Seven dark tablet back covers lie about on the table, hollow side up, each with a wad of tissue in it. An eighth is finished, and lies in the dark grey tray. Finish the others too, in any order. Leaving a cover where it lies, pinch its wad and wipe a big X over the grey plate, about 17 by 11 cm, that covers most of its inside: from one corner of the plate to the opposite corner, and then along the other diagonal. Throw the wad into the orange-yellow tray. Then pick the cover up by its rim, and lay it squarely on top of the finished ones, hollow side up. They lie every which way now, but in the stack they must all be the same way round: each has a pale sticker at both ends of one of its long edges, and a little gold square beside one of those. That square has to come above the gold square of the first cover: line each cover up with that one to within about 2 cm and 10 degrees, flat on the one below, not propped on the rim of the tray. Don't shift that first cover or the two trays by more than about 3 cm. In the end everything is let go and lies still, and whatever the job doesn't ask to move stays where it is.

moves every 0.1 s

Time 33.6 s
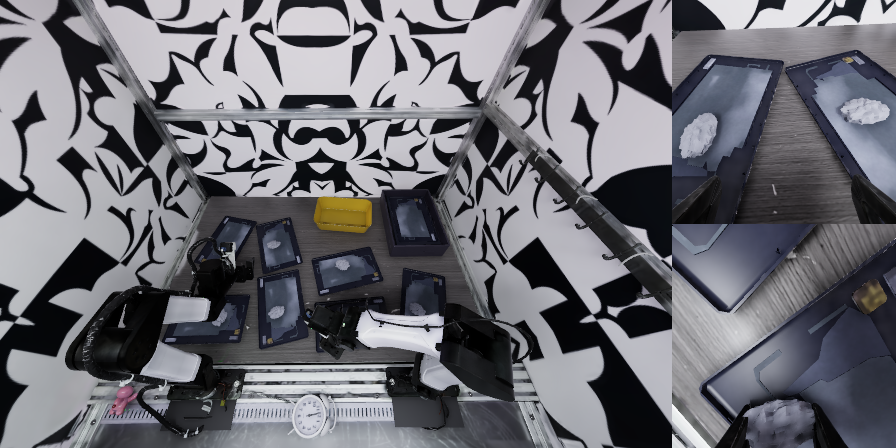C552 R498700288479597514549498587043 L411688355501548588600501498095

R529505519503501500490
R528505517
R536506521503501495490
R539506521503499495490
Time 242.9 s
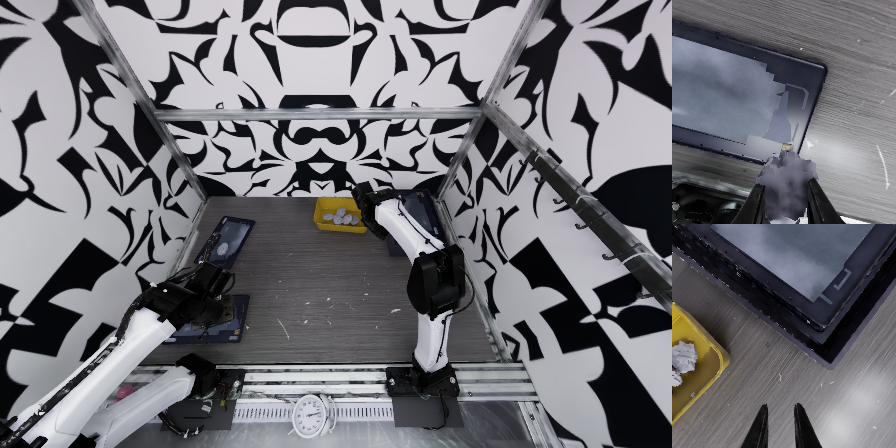C552 R542666370539586532564500423020 L419676301493598518595501530029

L516497530509503501490
L519495536511505501490
L524493543513507501490
L518495535511505500490
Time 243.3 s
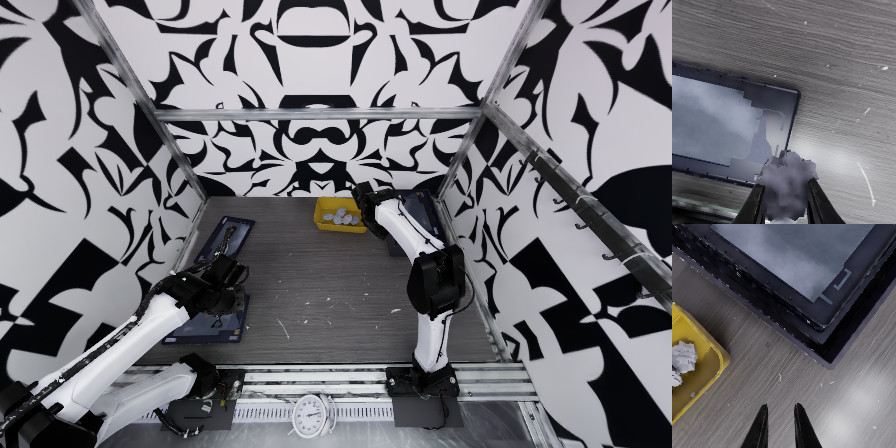C552 R542666370539586532564500423020 L425676310492597524597502525029

L519496536511505500490
L521494538512507500490
L526494545513509501490
L520495535511507501490
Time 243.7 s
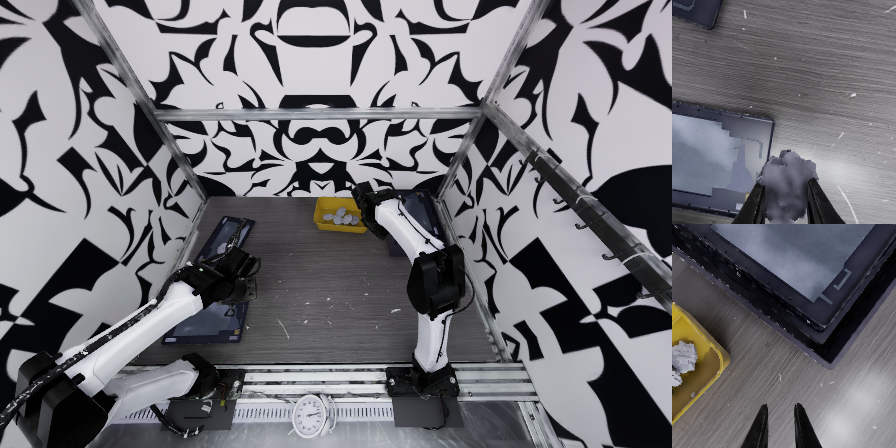C552 R542666370539586532564500423020 L430676319492595532598502520029

L520493536511508500490
L522492539512508500490
L527492545513510500490
L522494535511508500490
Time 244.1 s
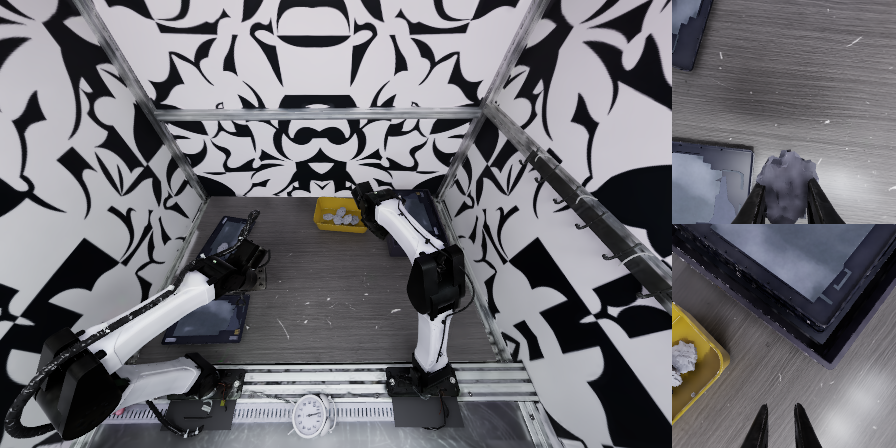C552 R542666370539586532564500423020 L436676329494592539599501513029

L522493536512509500490
L523491539513509500490
L528491546514510500490
L523492537511508500490
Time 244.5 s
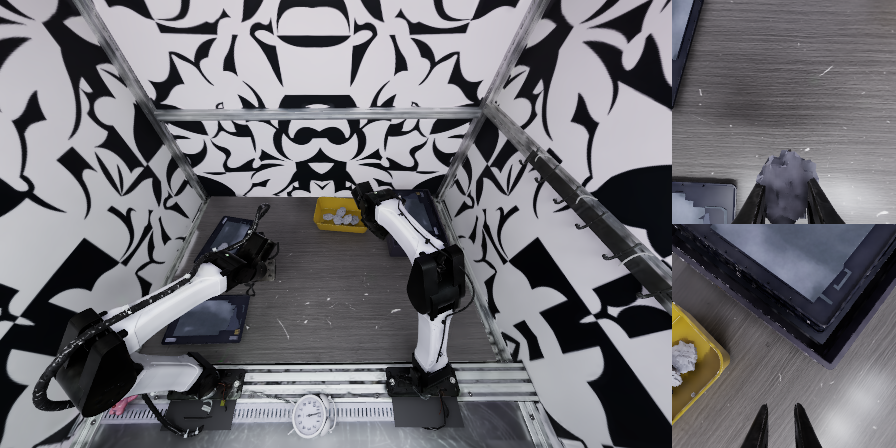C552 R542666370539586532564500423020 L442676339496589546600501506029

L523490537512509499490
L525489539513509499490
L529489545514511498490
L524491536512509499490
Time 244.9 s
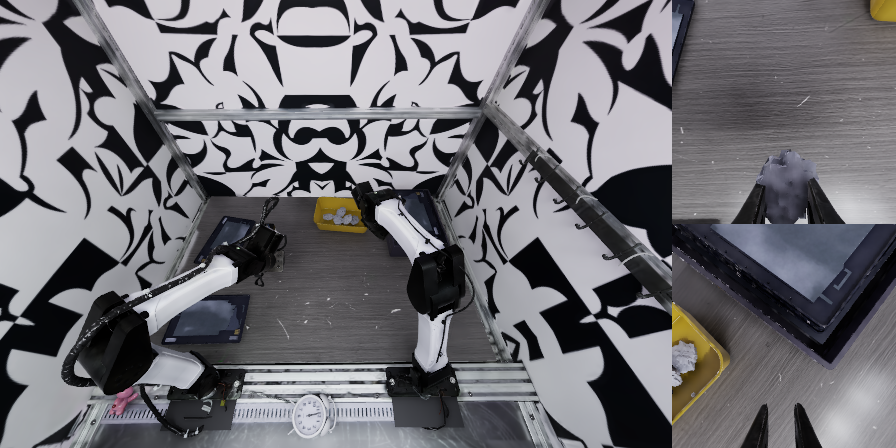C552 R542666370539586532564500423020 L447675347499586552600501500029

L524490537512509498490
L526488539513509497490
L531487547515511497490
L525489537512509497490
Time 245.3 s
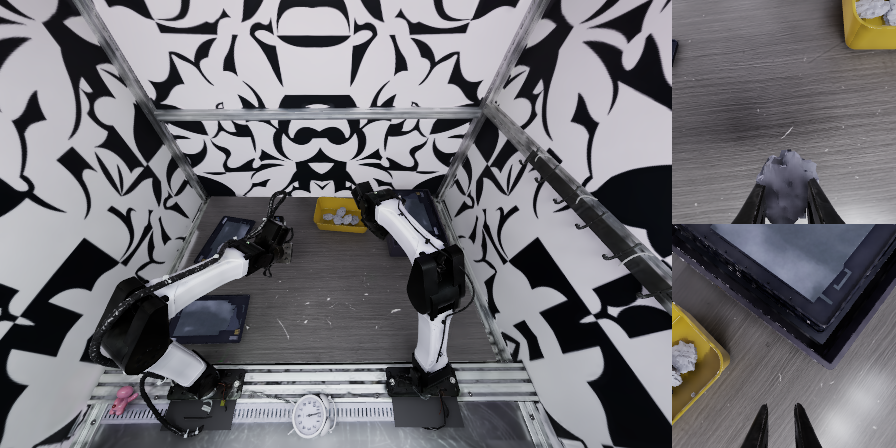C552 R542666370539586532564500423020 L453675357502581558600502493029

L526488537512510497490
L529486539513510496490
L534486546514512495490
L527488536512510495490
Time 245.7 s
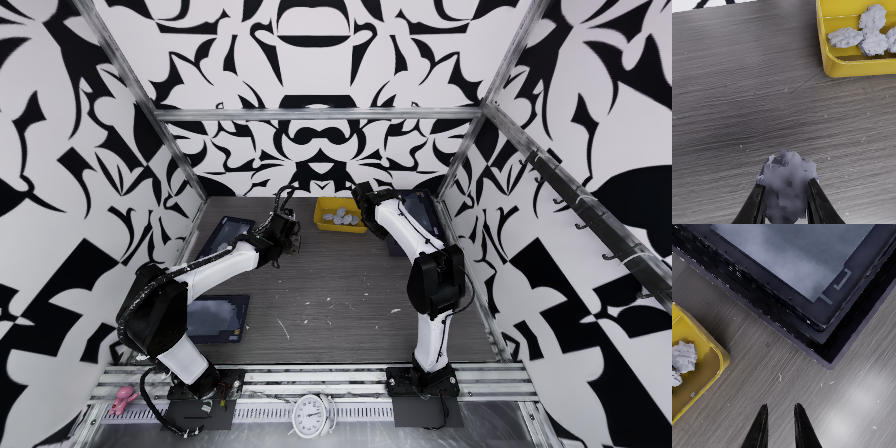C552 R542666370539586532564500423020 L461674368508576564599502485029

L527487535512510495490
L528485538513511495490
L532484547515512494490
L525486537512510494490
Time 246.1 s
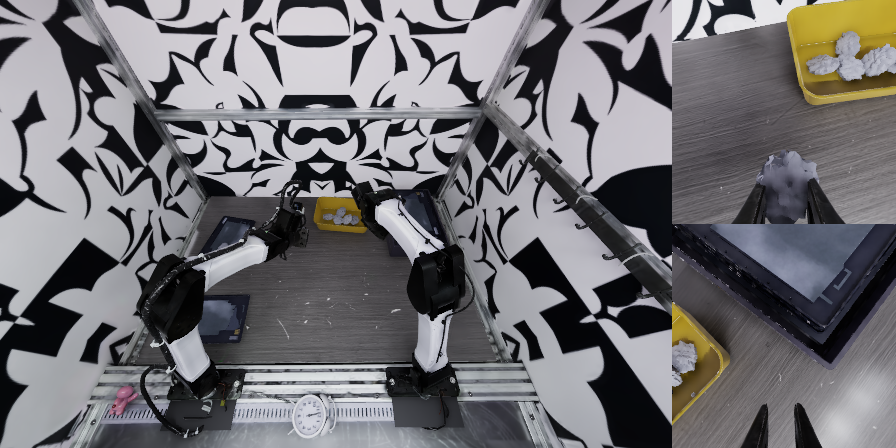C552 R542666370539586532564500423020 L468674377515571569597502478029

L524486536512510494490
L526483539513510494490
L532481547515511493490
L525484536513510494490
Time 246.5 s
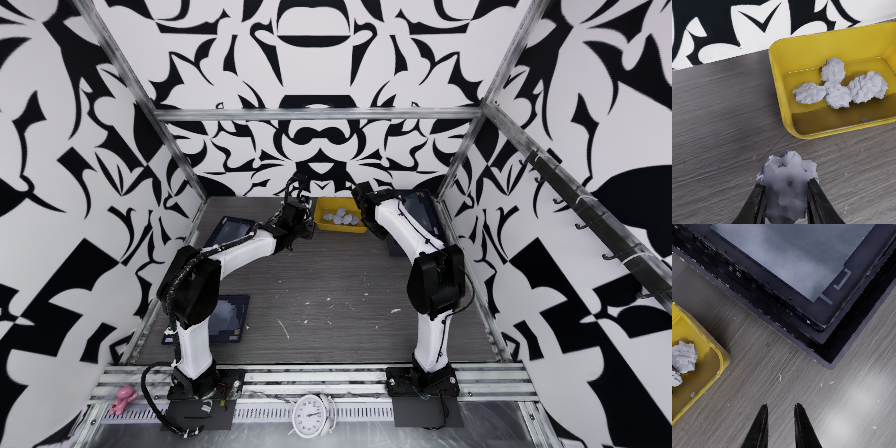C552 R542666370539586532564500423020 L474674387521566572596501471029

L524486535513510494490
L525484537513511494490
L531481546516512493490
L524483535513510494490
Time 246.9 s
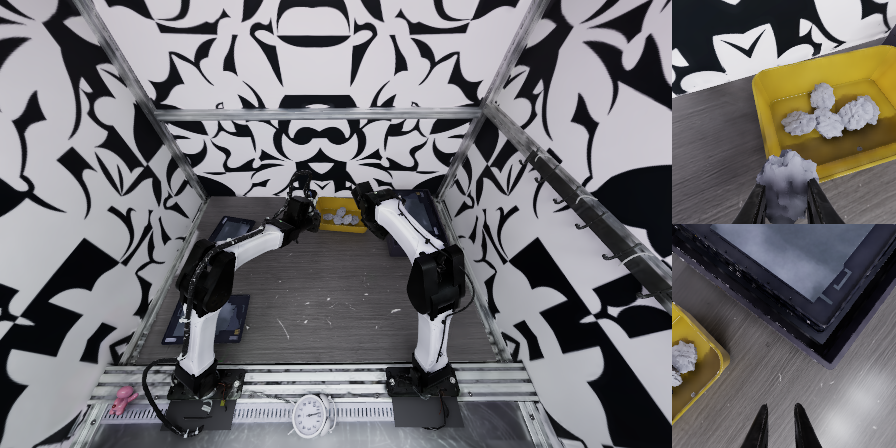C552 R542666370539586532564500423020 L481674397528560575594500465029

L524484534513510494490
L526483536513511494490
L531480544516512492490
L523484533513510494490
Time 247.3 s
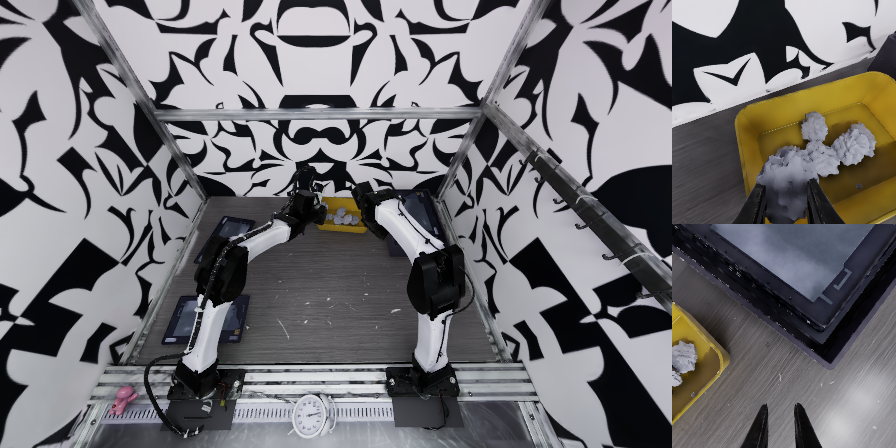C552 R542666370539586532564500423020 L487673406535554577591499459029

L522488531512511494490
L525489533513511493490
L529488541515512492490
L522491529512510494490
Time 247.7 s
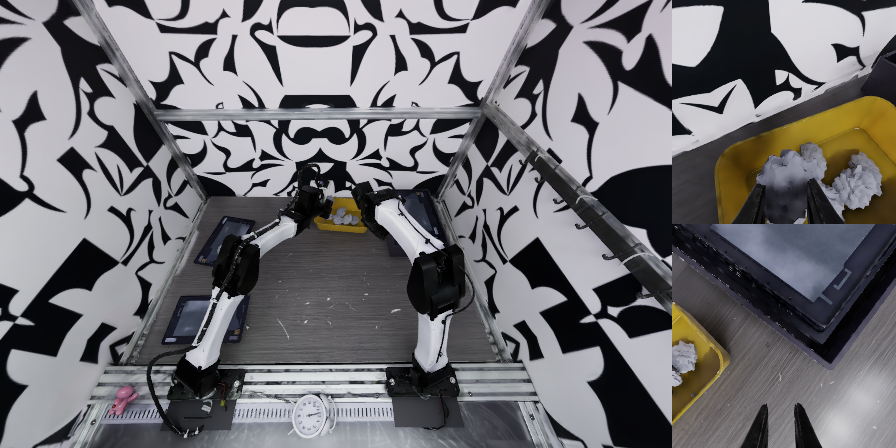C552 R542666370539586532564500423020 L494674417543546578588498452029

L513492516509508496520
L506487506507506497520
L505480505508505497519
L504480506508505497500
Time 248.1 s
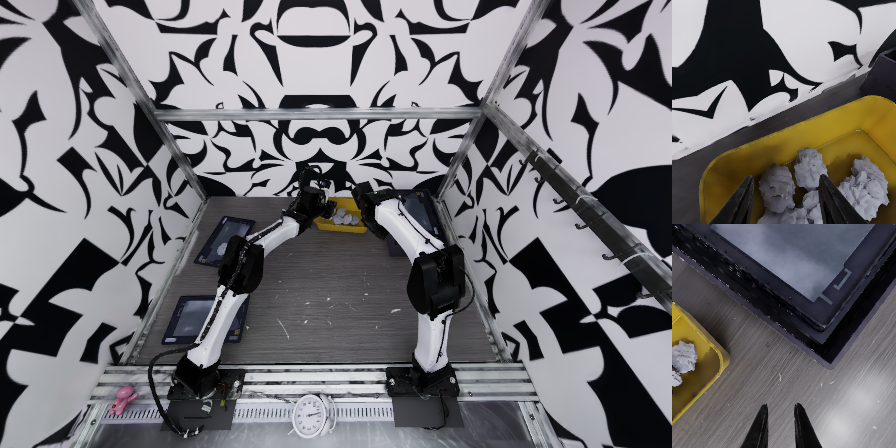C552 R542666370539586532564500423020 L496676418546546577586498450048

L504480506508504497500
L503481506507503497500
L502486505506502497500
L492494491501505500500
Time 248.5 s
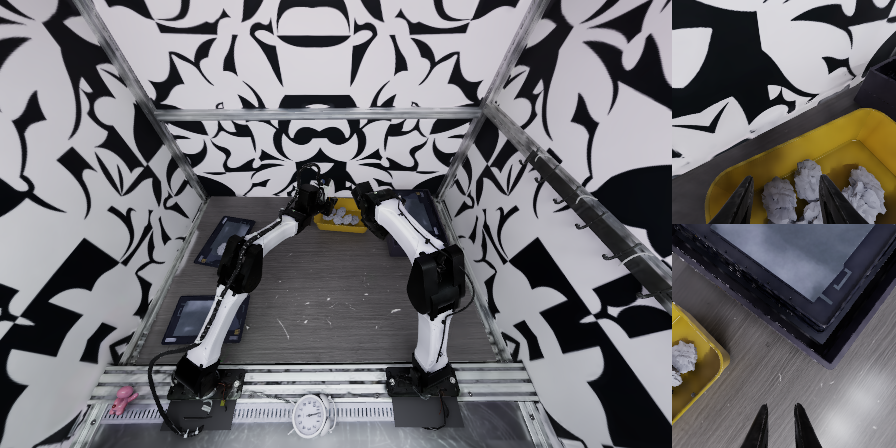C552 R542666370539586532564500423020 L496672420549540577585499447048

L481502479496507503500
L470507468491509506500
L477489476495506504500
L478476475496507503500
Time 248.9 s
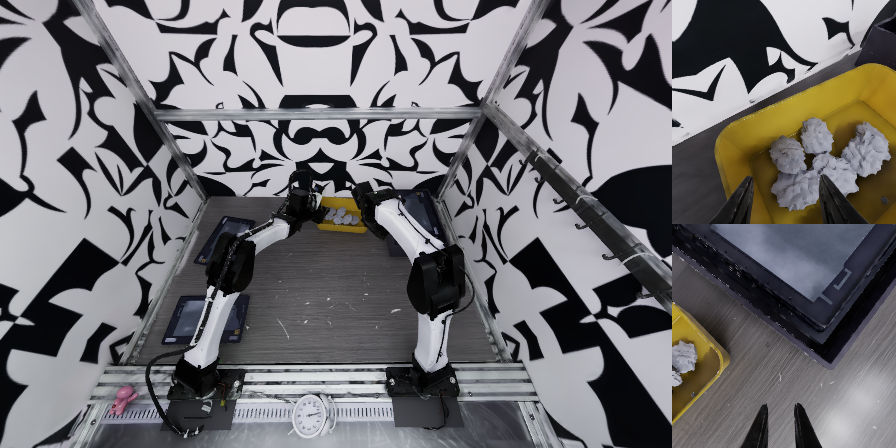C552 R542666370539586532564500423020 L488679414551549571581499442048

L479477470495509504500
L473491460491511507500
L480496468492508506500
L477501467491508507500
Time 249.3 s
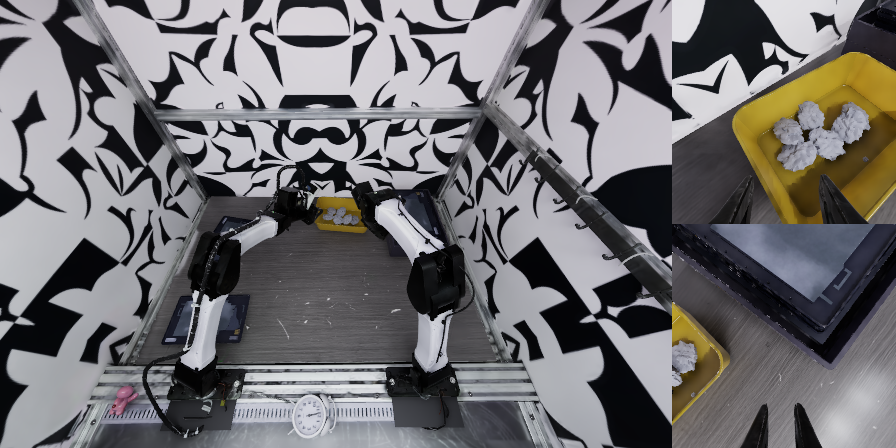C552 R542666370539586532564500423020 L481675407555553565577500436048

L476503463490509508500
L471506455488511509500
L477500464491508507500
L476499464491509507494
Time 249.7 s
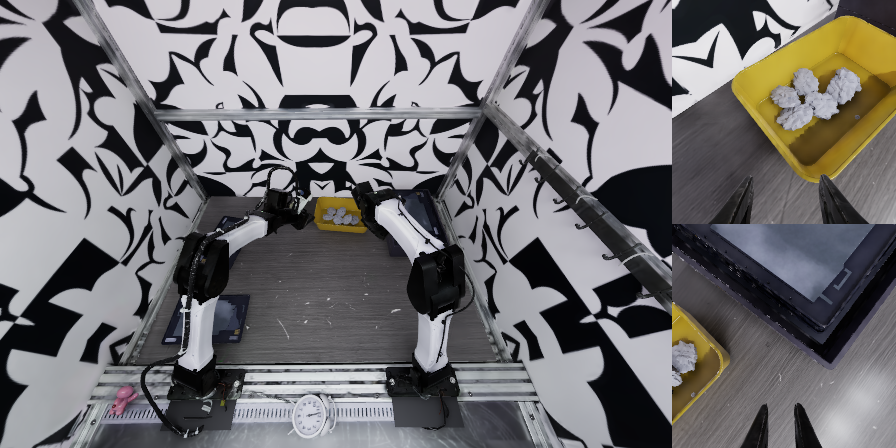C552 R542666370539586532564500423020 L473677399555562556571500430048

L476502460490510508494
L471507452488511510500
L477505460490508508500
L476504459490509508500
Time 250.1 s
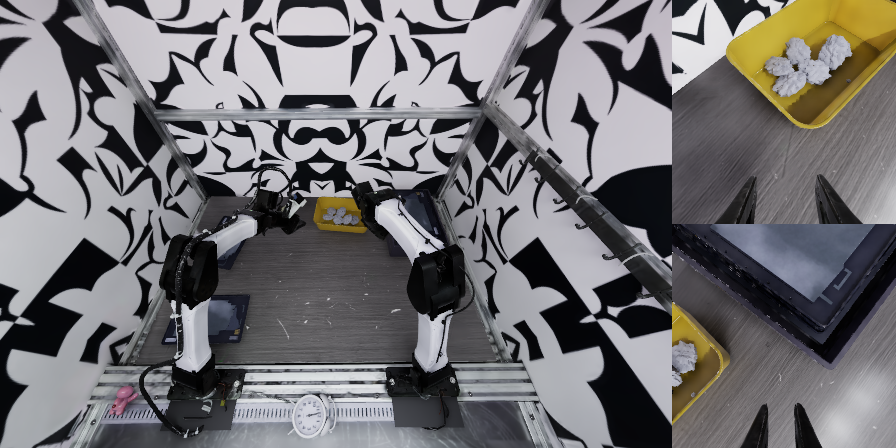C552 R542666370539586532564500423020 L465678392554569548566501425043

L475505456489510509500
L470509450487511510500
L476506458489509508500
L476506456489509508493
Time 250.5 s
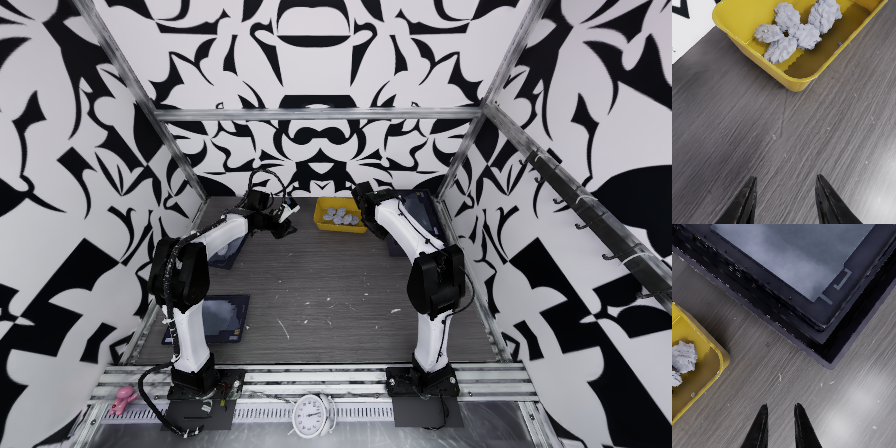C552 R542666370539586532564500423020 L457679384552575541559502420042

L476508452488510509493
L470509446487511510500
L477506455489509508500
L476506453489509508500
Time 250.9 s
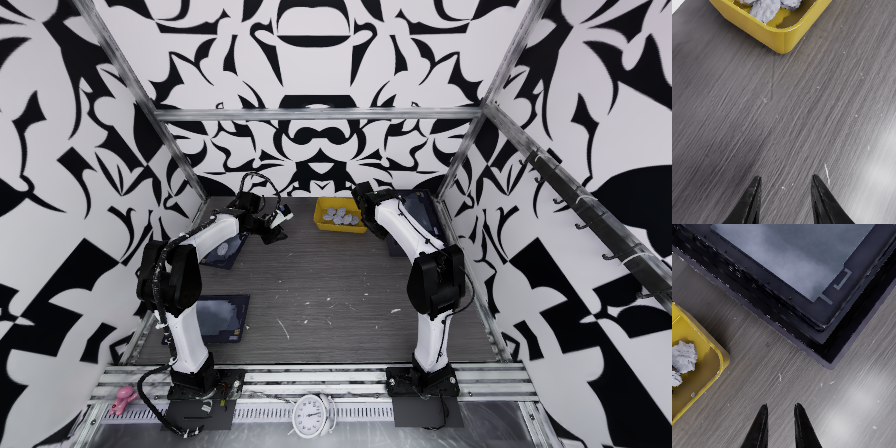C552 R542666370539586532564500423020 L450681377548581533553503415037

L475508450488510509500
L469510444487511511500
L475507453488508509500
L474507452489508510493
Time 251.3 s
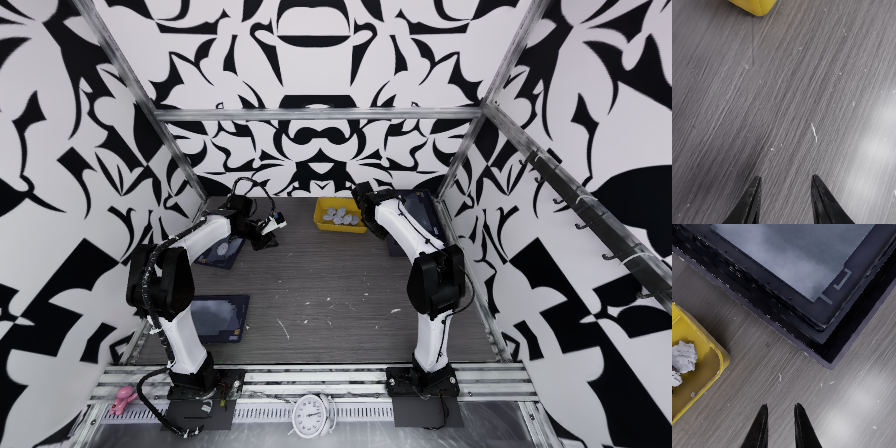C552 R542666370539586532564500423020 L443682369545586525545503411037

L472509449488509512493
L466511443487510514500
L473508453488507511500
L472508451489507512500
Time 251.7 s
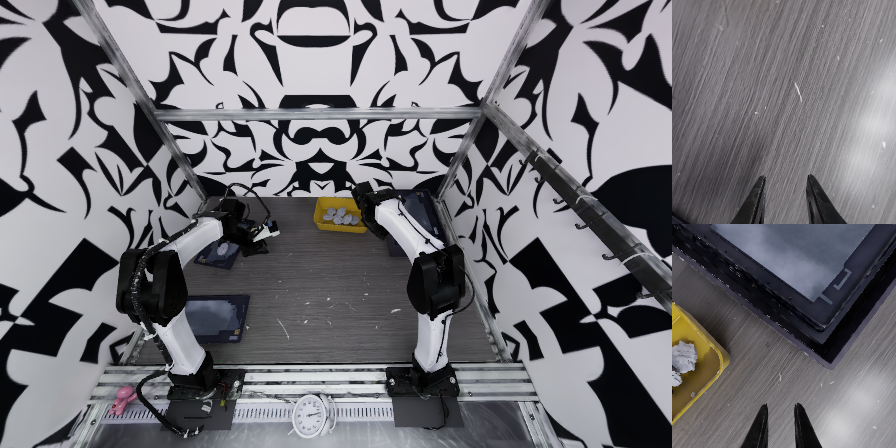C552 R542666370539586532564500423020 L435684361538590519537503407031

L471509448489509513500
L465510441488510515500
L472507451489507512500
L472507451489507512493
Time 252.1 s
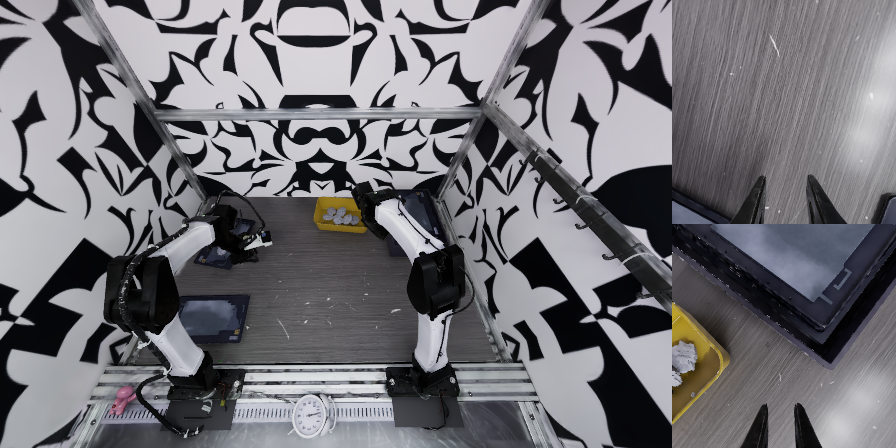C552 R542666370539586532564500423020 L426685352530594514529505405029

L471509448488508513493
L466511441487509514500
L473508450488507511500
L473507450489508512500
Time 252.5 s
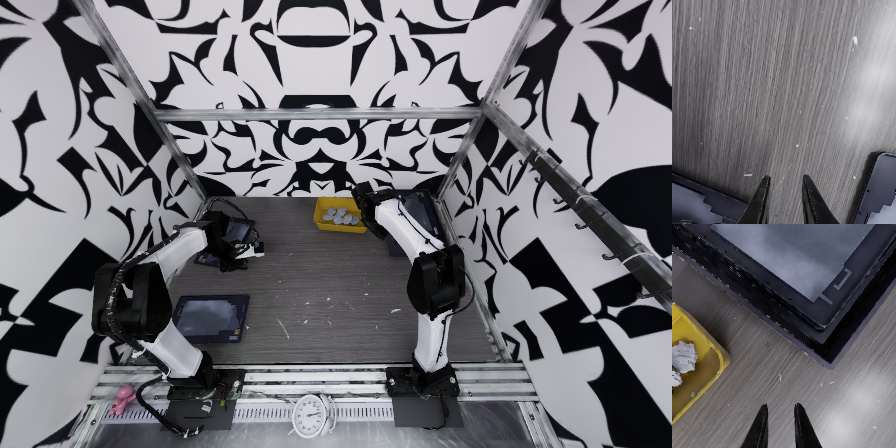C552 R542666370539586532564500423020 L419687345522597510523505403024

L471508448489509513500
L468509442488509514500
L474506450489507511500
L478506454489507510500
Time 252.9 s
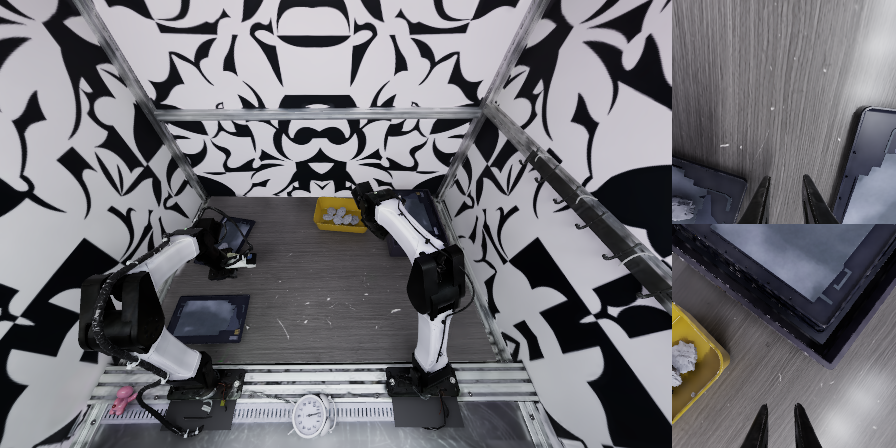C552 R542666370539586532564500423020 L410689337511599508514506401024

L482506456489506509500
L482507455489505509500
L484506458489504508500
L487505462490504507500
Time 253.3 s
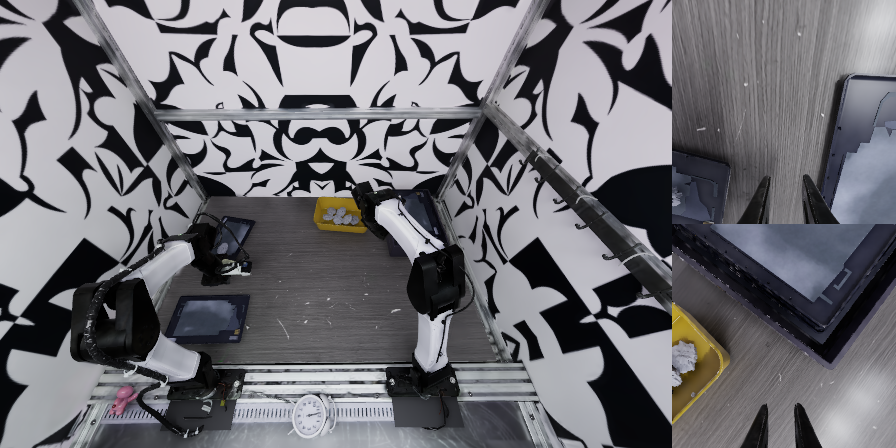C552 R542666370539586532564500423020 L406690332506600507509506401024

L489505464490503505500
L491505465490503505500
L492505465490502504500
L493505466490502504500
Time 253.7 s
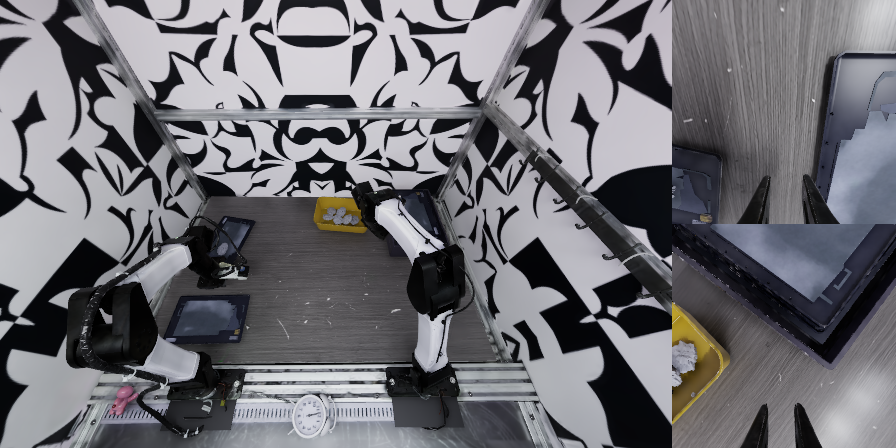C552 R542666370539586532564500423020 L403690330502600506505506400024

L492505465490501504500
L495504468490501503500
L497504470490500503500
L499504471490500502500
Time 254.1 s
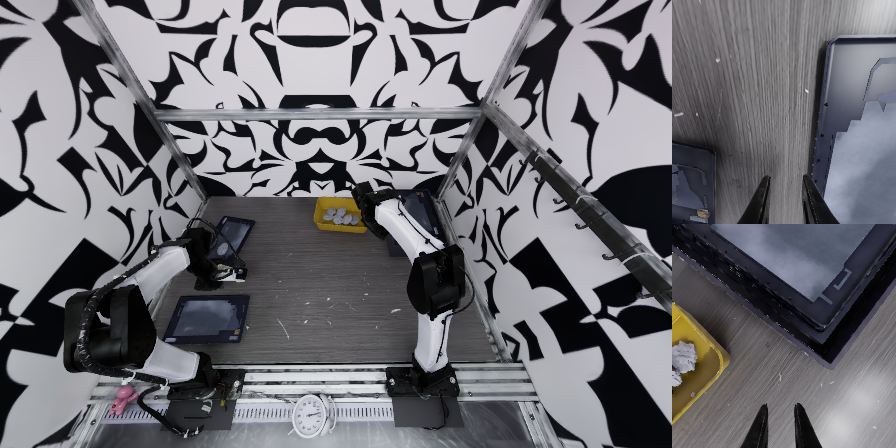C552 R542666370539586532564500423020 L401690328500600507504507400024

L500504471490499502500
L500504471490499501500
L500504471490499501500
L501503475491499501500
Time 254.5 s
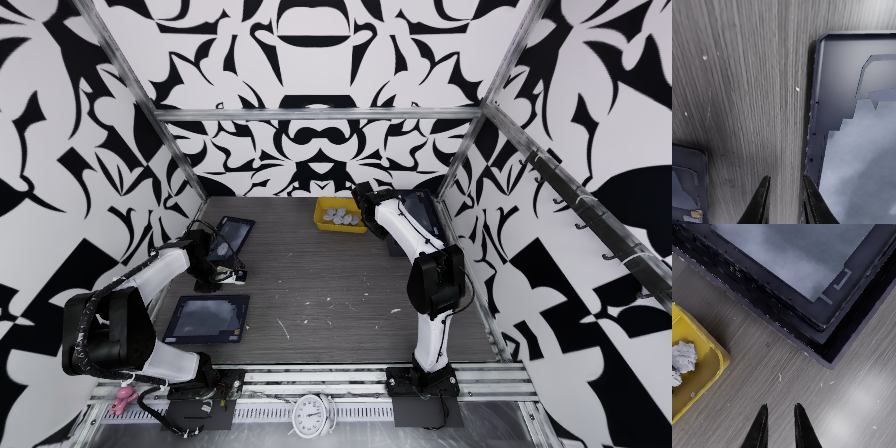C552 R542666370539586532564500423020 L401691326499600505504505400024

L501502480492499500500
L501501486494500500500
L501501491496500500500
L501501495
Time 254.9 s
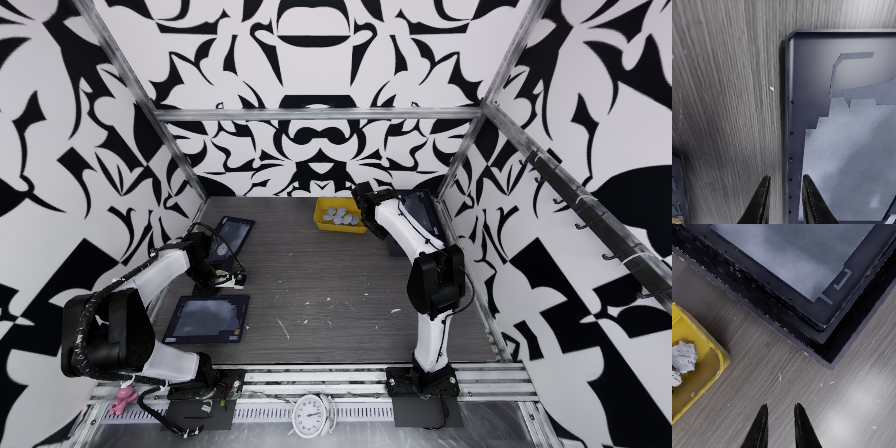C552 R542666370539586532564500423020 L401691322498600499504499400024

L501500498
hold
hold
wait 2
L500508501
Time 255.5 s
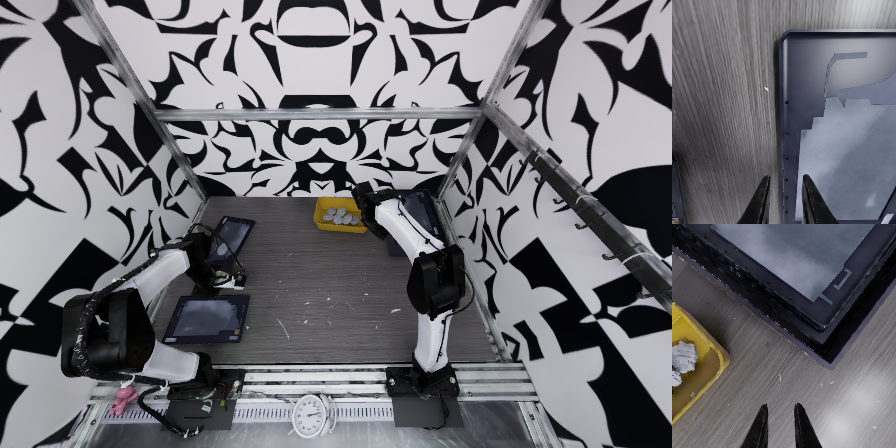C552 R542666370539586532564500423020 L401691321498600498504498400024

L499514501
L499518501
L499517503
L499516505
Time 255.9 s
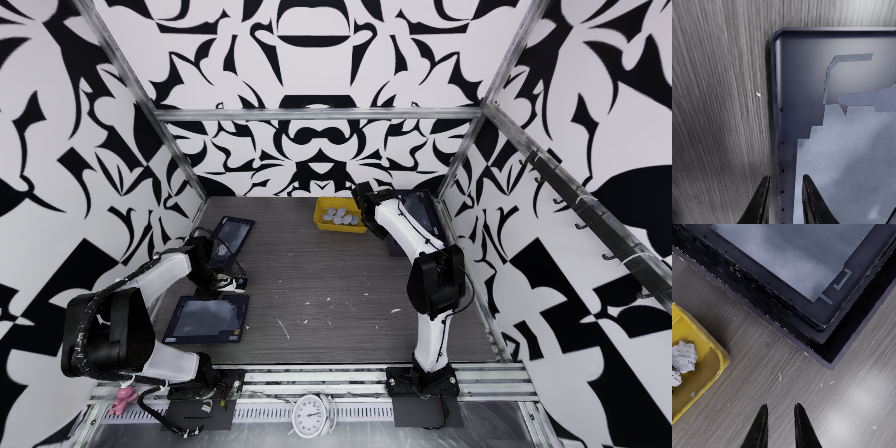C552 R542666370539586532564500423020 L401695320498600498504498400024

L499516505
L499516504
L498515503
L498515503
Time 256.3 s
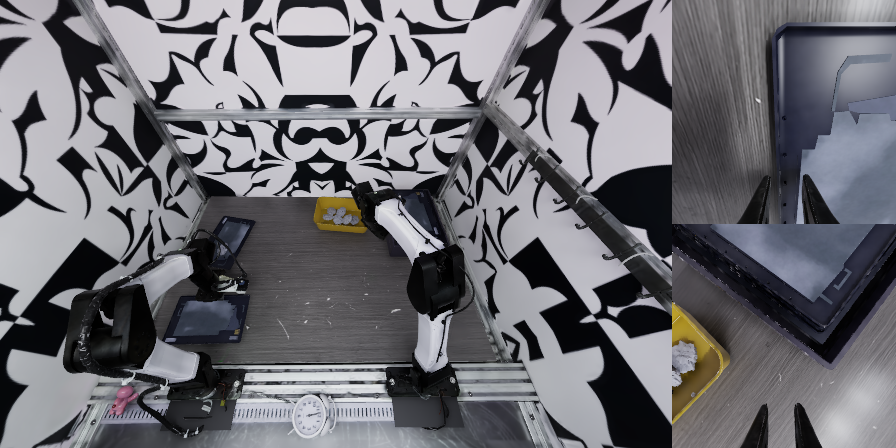C552 R542666370539586532564500423020 L401698320498600499504499400024

L498513503
L499510502
L499508502
L499507502
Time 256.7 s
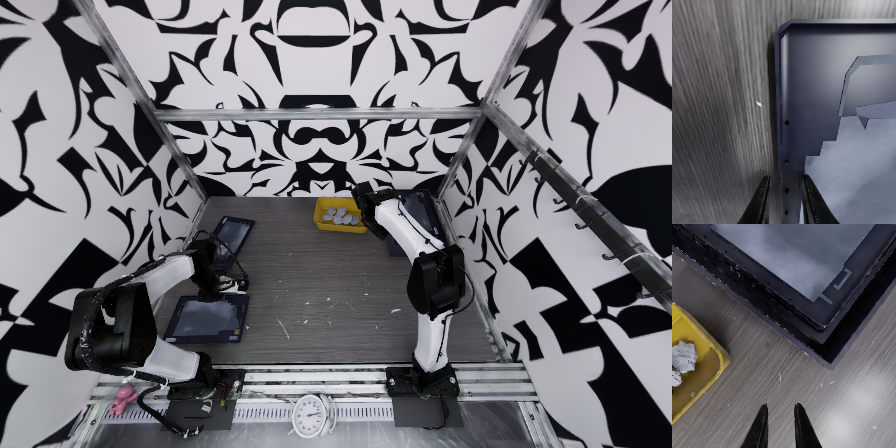C552 R542666370539586532564500423020 L401699321498600499504500400024

L499506501
L499507500
L499505500
L499503500
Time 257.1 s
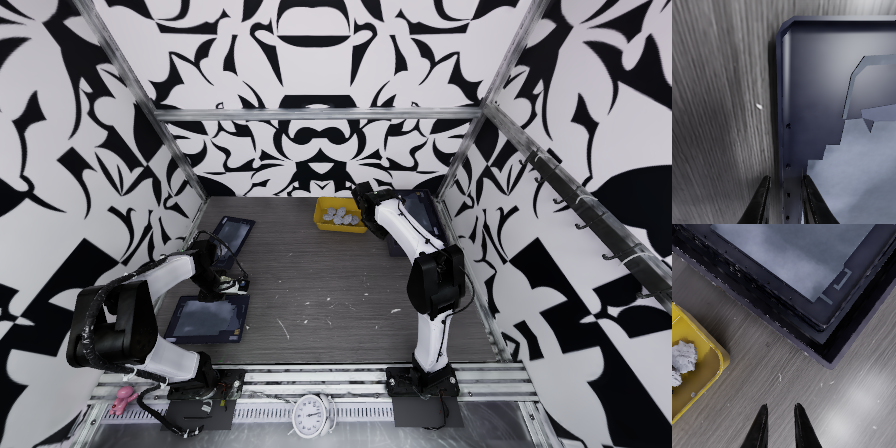C552 R542666370539586532564500423020 L401700321498600499504499400024

L499502500
L499502500
L499502500
L499502500
L500502499
L500502499
L499502499
L499502499
L500502499
L500502499
L500503499499500500493
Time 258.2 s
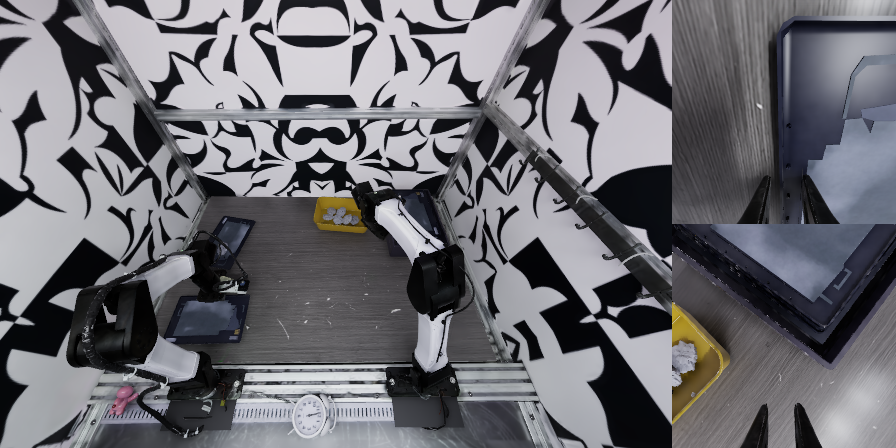C552 R542666370539586532564500423020 L401700321499600499504499400023

L500504499499500500493
L500504500499500500478
L499504502500500500481
L500505500500500500492
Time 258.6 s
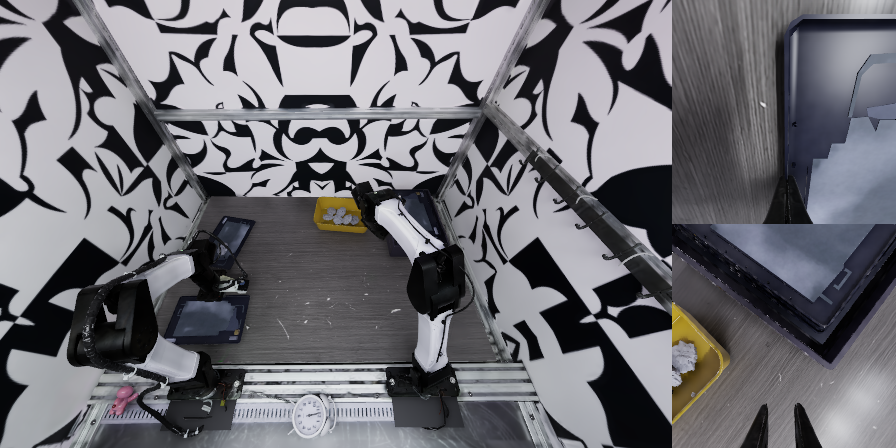C552 R542666370539586532564500423020 L400700321498600499504499400002

L500505497
L500505497
L500505497
L500483497
L500461497
L501439498
L502422500
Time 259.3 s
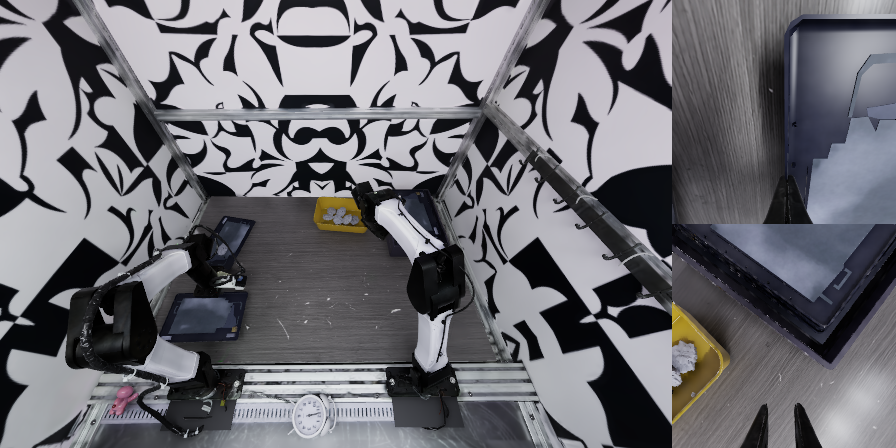C552 R542666370539586532564500423020 L400692323499600499504499400002

L515432500501495500498
L529451497498490500498
L532472493495489500498
L536486496496486500498
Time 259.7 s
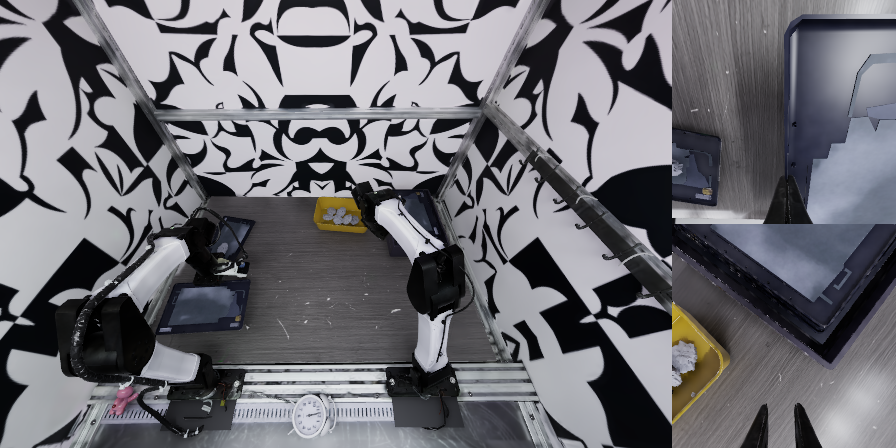C552 R542666370539586532564500423020 L407678325499600500509500400002

L536494503498482500498
L539498508499480500498
L543498513501479500498
L543497517503477500498
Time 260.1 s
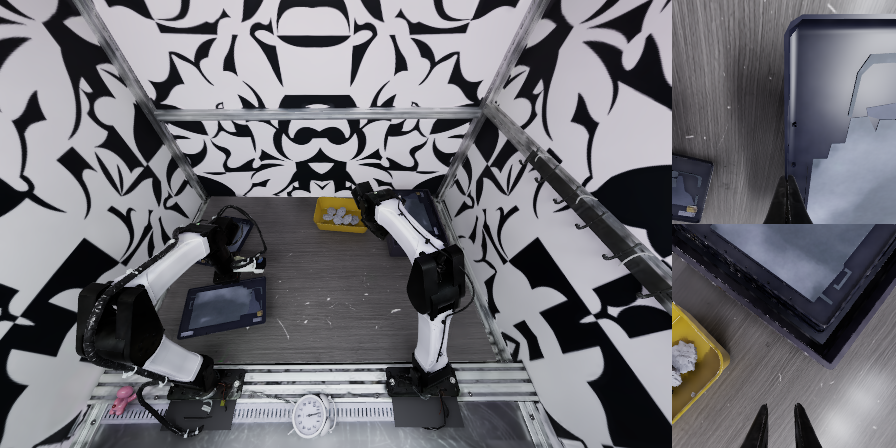C552 R542666370539586532564500423020 L419681327498600495523495403002

L543496518504477500498
L543497519504477500498
L544497519504477500498
L544497518504477500498
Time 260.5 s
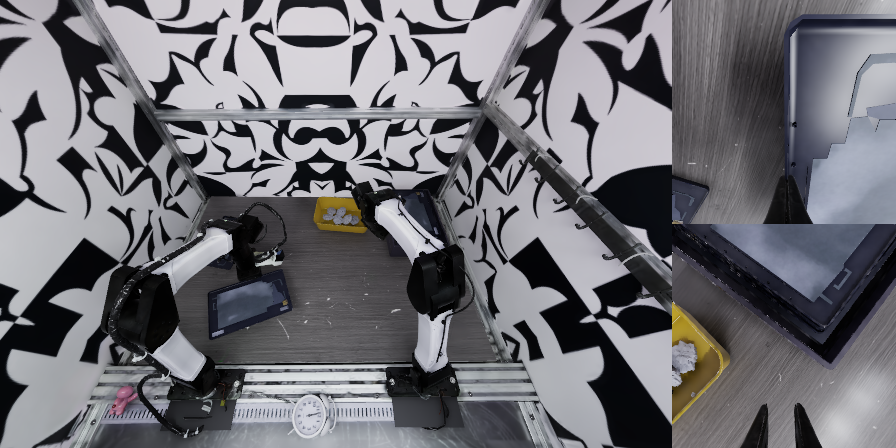C552 R542666370539586532564500423020 L433684332498600495540496408002

L544497518504477500498
L544496518504477500498
L544496518504478499498
L545496518503478499498
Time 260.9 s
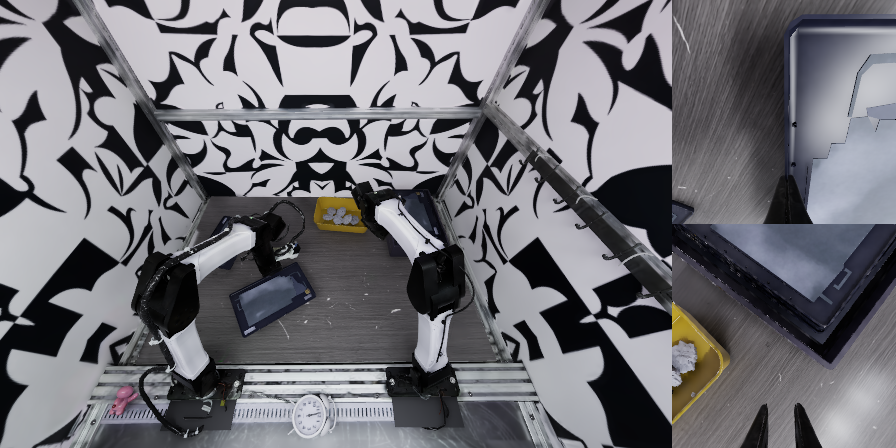C552 R542666370539586532564500423020 L444687337497600495554497416002

L546496517503478499498
L546496516503478499498
L545496513502479499498
L544496512501479500498
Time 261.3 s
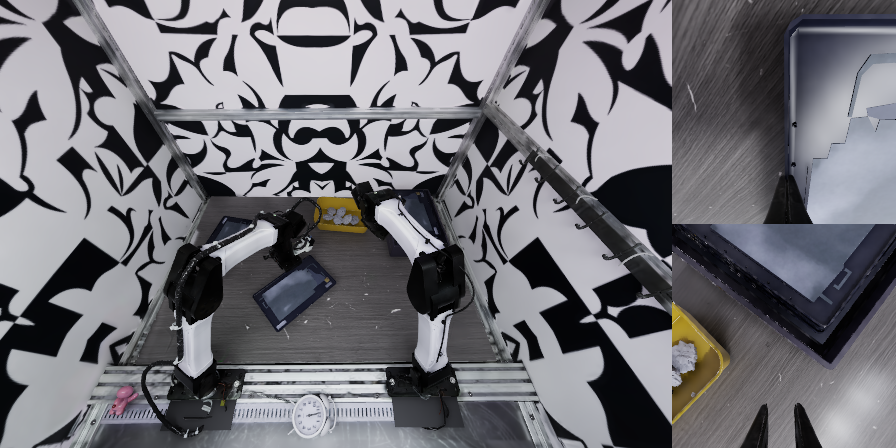C552 R542666370539586532564500423020 L460690344498600496570499428002

L542495511501480500498
L531493506501484500498
L525492503501486500498
L521491502501488500498
